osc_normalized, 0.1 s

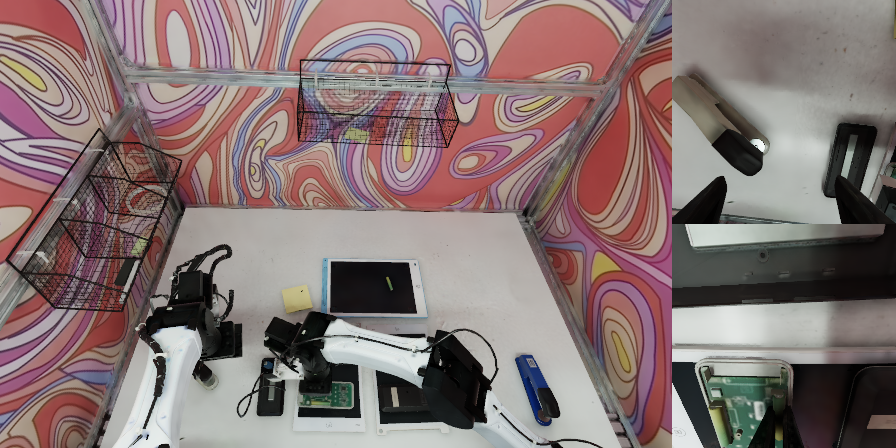R 203 122 21, -1 -1 -100, 100 -6 -1, 7. L 241 334 126, 24 3 -97, 12 -99 0, 75. Camera -87 114 894, 66 -4 -75, -3 -100 3

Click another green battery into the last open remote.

[0.019, 0.045, 0.098, 0.063, -0.030, 0.001, 1.00, 0.000, 0.000, 0.000, 0.000, 0.000, 0.000, -0.66]
